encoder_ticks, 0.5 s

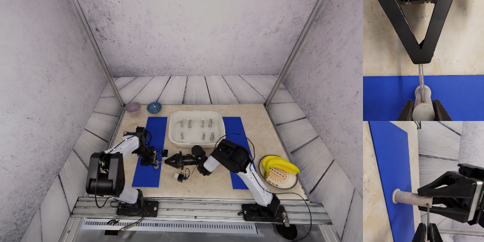R joints 53 137 59 75 -44 -90, 226 176 64, -9 100 -4, 1 4 100, 3. L joints -1 84 49 -55 21 88, 224 244 59, -2 -35 -94, -100 -1 2, 19. Camera -157 50 862, 65 6 -76, 4 -100 -4
2647,3610,2724,2902,1550,1025,3,2041,3008,2602,1417,2282,3053,19

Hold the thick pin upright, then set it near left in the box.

2662,3622,2757,2881,1564,1027,0,2091,3029,2588,1431,2343,3120,6
